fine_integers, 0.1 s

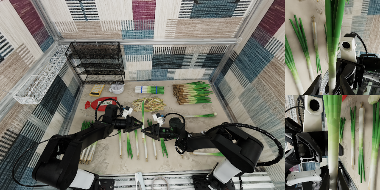R 239 38 123, 19 96 -19, -3 -18 -98, 13. L 276 64 126, 8 -93 -36, 1 -36 93, 32. Camera -45 51 798, 63 -1 -78, -4 -100 -1
23930,3788,12307,-17532,1620,-1496,1288,27644,6374,12637,19354,564,687,3223

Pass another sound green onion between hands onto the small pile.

23930,3697,12159,-17577,1691,-1485,1014,28749,4648,12414,19307,811,1196,3314
